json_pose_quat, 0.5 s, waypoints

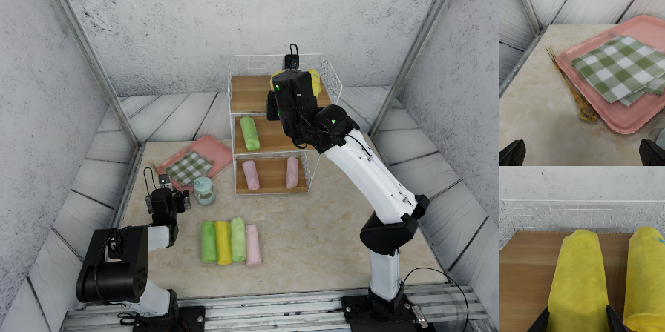R 439 -43 456, 96 -2 -27, -2 -100 0, 41. L 393 348 85, 87 21 -44, 19 -98 -10, 93. Camera -117 77 830, 64 -3 -76, -6 -100 0
{"right": {"position": [0.439, -0.043, 0.456], "rotation": [0.004, 0.798, -0.009, 0.602], "gripper": 0.041}, "left": {"position": [0.393, 0.348, 0.085], "rotation": [0.092, -0.847, -0.054, -0.520], "gripper": 0.093}}

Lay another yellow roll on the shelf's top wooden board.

{"right": {"position": [0.466, -0.034, 0.440], "rotation": [0.005, 0.800, 0.006, 0.600], "gripper": 0.000}}
